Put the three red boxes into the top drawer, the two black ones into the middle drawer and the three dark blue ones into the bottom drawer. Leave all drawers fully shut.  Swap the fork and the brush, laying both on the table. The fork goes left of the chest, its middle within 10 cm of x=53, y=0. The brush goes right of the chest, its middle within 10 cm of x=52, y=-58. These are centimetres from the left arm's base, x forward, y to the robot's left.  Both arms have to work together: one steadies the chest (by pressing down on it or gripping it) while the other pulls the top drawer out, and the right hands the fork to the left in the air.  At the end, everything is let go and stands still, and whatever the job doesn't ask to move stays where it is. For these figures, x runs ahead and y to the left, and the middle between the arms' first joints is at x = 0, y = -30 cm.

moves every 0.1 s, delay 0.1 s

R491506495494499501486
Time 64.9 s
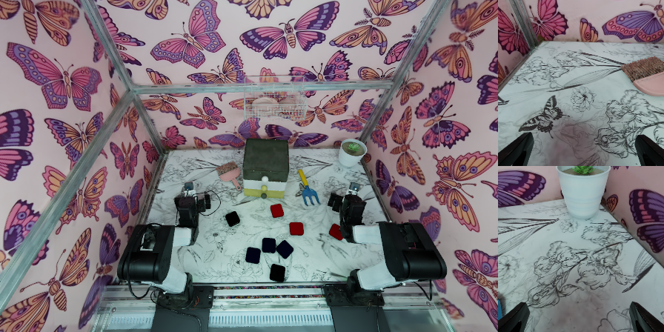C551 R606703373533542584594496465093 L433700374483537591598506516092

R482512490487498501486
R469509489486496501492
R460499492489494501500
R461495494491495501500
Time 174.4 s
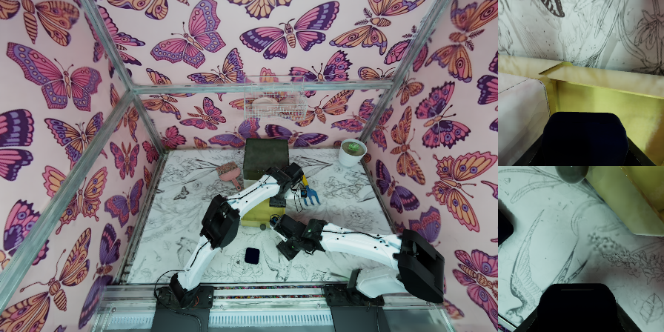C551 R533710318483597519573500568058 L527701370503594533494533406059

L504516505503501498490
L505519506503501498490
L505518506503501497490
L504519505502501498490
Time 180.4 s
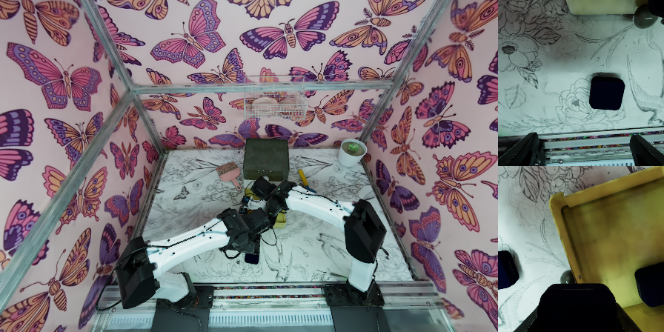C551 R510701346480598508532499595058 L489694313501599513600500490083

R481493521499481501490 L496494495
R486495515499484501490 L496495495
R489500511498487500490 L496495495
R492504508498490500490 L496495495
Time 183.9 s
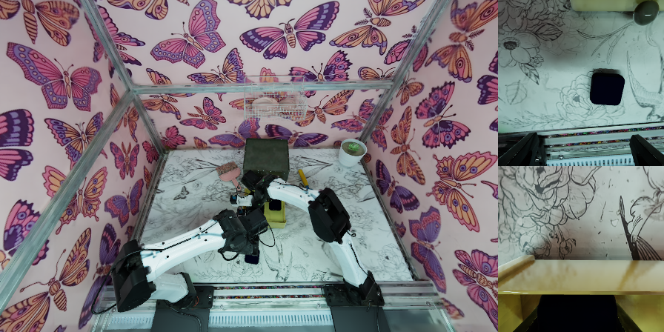C551 R499718359475597502506499600058 L488692312502599513600499491083

R504509497
R504507497499500499514
R504506498499500499510
R503505498500500499509
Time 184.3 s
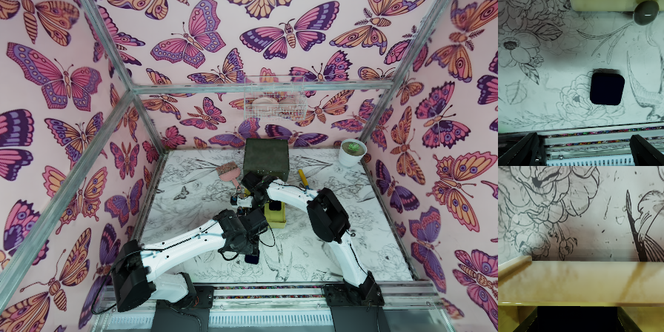C551 R499719359475597502506500600068 L488692312502599513600499491083

R503505498
R503505498
R503505498
R503500497499500498500
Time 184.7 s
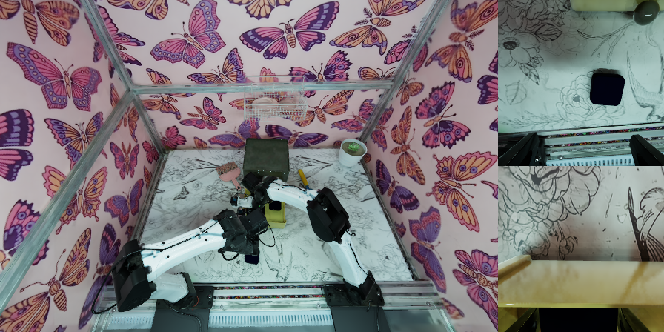C551 R499720358475597501506500600068 L488692312502599513600499491083

R504497497
R505482496
R507468494498501498500
R506467495
R501454499503503501500
R498444502507506504500
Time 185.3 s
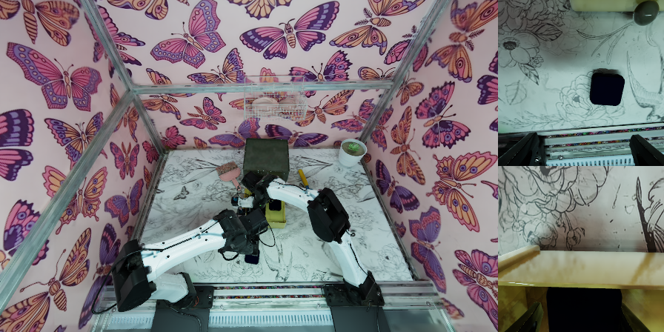C551 R501717357479598498506503600068 L488692312502599513600499491083

R497441503508506506500
R498448503511509508500
R499462500511511510500
R504474495510514509500
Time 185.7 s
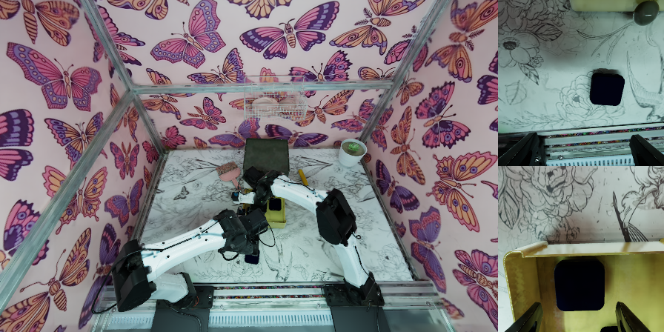C551 R502707357474596505513498599068 L488692312502599513600499491083

R506479493509515508500
R510475491511520509500
R516470488512524511500
R522468483511526511500
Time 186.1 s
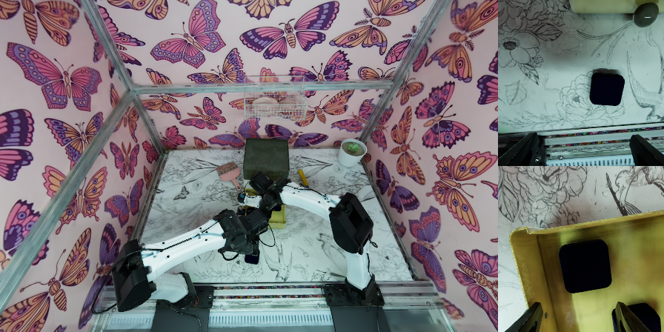C551 R509706353472595516529493595068 L488692312502599513600499491083

R525471477509526510500
R515476487508521508500
R516478489508522508500
R519479489509524508500
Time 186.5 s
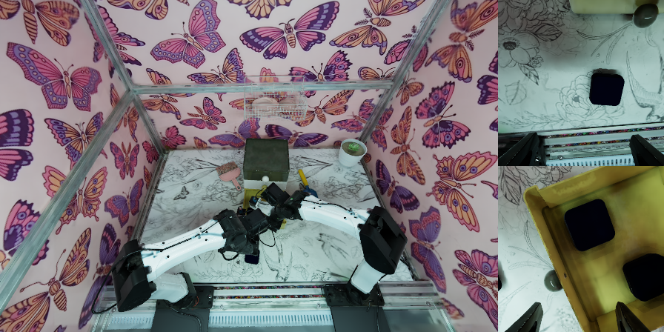C551 R517702344472593524548491587068 L488692312502599513600499491083

R518482489508520507500
R521479488509521507500
R522478489509524508500
R520482491508520506500
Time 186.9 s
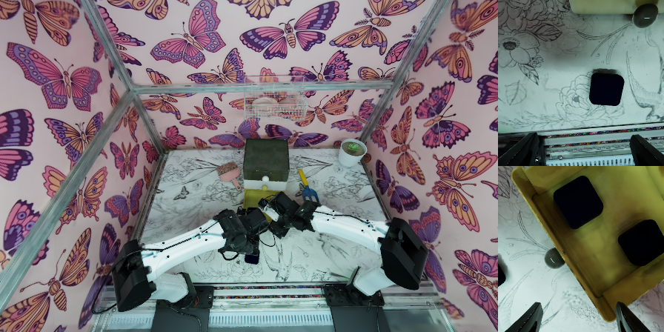C551 R525701337475591533563490577068 L488692312502599513600499491083

R523482488508521505500
R527484487508523504500
R528488486506521502500
R532487485507523503500 L502500502501499499500
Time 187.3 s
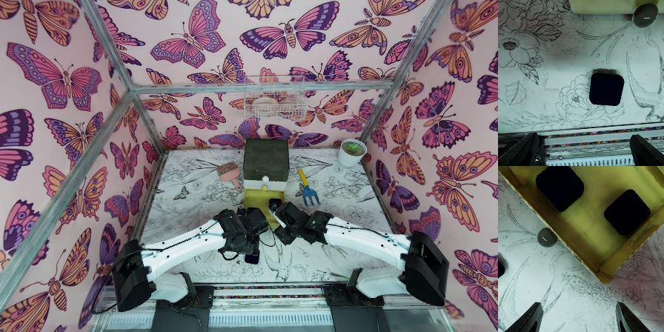C551 R533699331479589540575488565068 L488692312502599513600499491083

R535486485508525503500 L504500503502499498500
R530489487508521502500 L504500503
R532486486509523503500 L512510505502501498500
R534485486511525503500 L520519505501502499500
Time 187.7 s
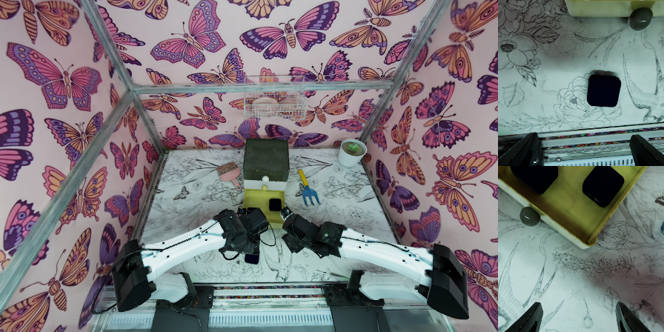C551 R540697326485587547586487550068 L489692313504599514600497491083

R538484482512527504500 L529528504501504498500
R539481483513529506500 L534533501502506497500
R531484491511524505500 L526525500502505497500
R522486494512525507488 L517530498501504499500
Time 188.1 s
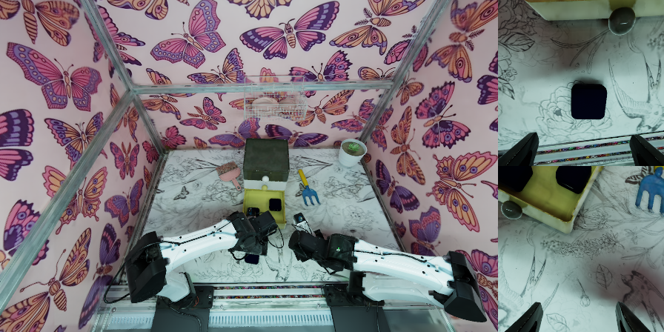C551 R548694318492583555594488532068 L499700314506599515599496486083

R515487495513526509488 L510536497500503501500
R503497495514528512493 L500532493499503503500
R497505499514528513500 L495522492498502504500
R496506504512524512500 L494509494499501503500
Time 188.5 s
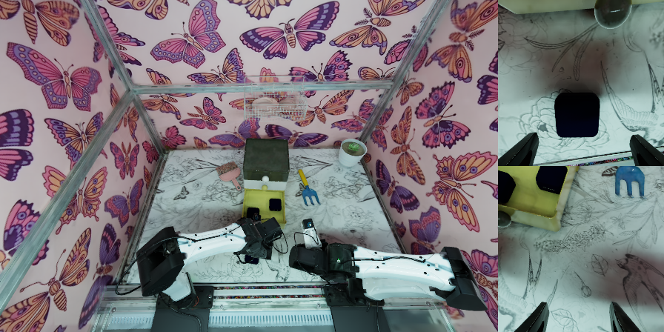C551 R549696314499579561599492511057 L501708313505599514599497484083

R496505506512519510500 L494505495
R494502508511515509500 L494505495
R492503507511512507500 L495505495
R493502506510509505500 L495505496
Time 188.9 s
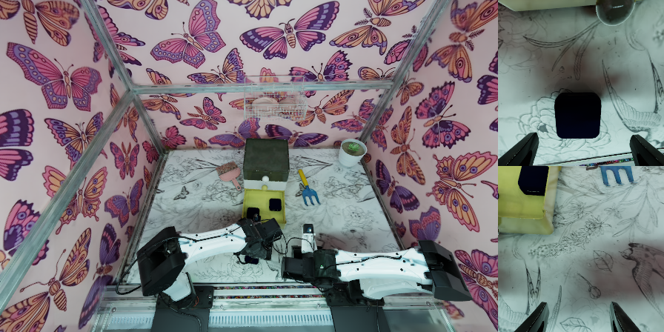C551 R547701314506576565600497495057 L501708313505599514599497484083

R494500506510507505500 L494505496
R496498506509506504500 L494505496
R496498506509505503500 L495504497
R497498506509505502500 L497502498
